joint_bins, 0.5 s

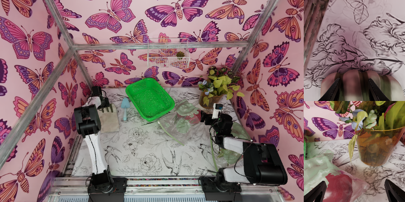R joints -3 81 23 40 -5 3, 387 -310 138, 95 4 -31, 1 -100 -8, 91. L joints 13 135 102 -27 -1 -2, 550 439 23, 49 14 -86, 28 -96 1, 43. Camera -121 50 891, 63 1 -78, -1 -100 -2

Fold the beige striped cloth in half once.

128 128 128 128 128 128 255 128 128 128 128 128 128 87
